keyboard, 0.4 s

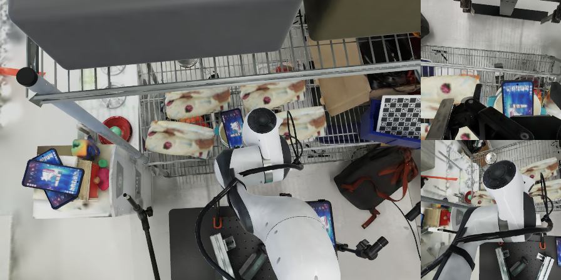R 142 1099 163, 8 99 -10, -98 6 -20, 88. Camera 1311, 0 98 19, 100 0 0

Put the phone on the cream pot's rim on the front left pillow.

> a29 f71 w62 k1 q1 j1
